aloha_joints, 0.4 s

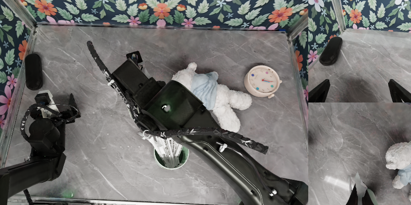R joints 50 118 126 -72 13 25, 346 38 237, 44 18 -88, 37 -93 0, 6. L joints 1 94 16 61 -15 -1, 374 354 90, 92 26 -29, 25 -97 -6, 96. Camera 156 0 762, 31 2 -95, 4 -100 -1
[0.019, 1.640, 0.274, 1.067, -0.256, -0.022, 1.00, 0.864, 2.065, 2.206, -1.252, 0.235, 0.443, 0.06]

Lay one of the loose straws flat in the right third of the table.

[0.019, 1.640, 0.274, 1.067, -0.256, -0.022, 1.00, 0.908, 1.877, 2.081, -0.983, 0.417, 0.371, 0.05]
